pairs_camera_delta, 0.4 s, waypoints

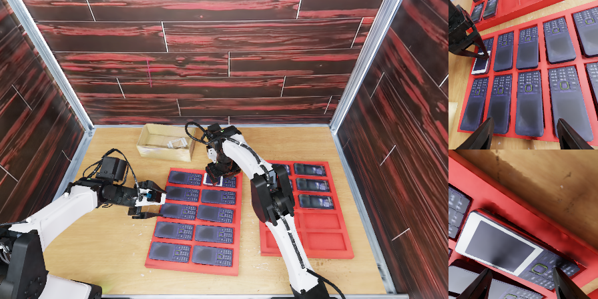R -10 113 975, -9 64 77, 88 -32 36, 63. L -208 176 833, 74 30 60, -9 93 -36, 65. Camera 879, -1 -63 -77

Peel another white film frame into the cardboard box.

R: position x=-1 y=-8 z=+0 rotation rx=-1.4 ry=+20.0 rz=+26.7 grip=-34 | L: position x=-1 y=+0 z=+0 rotation rx=+0.0 ry=-0.1 rz=-0.2 grip=-1
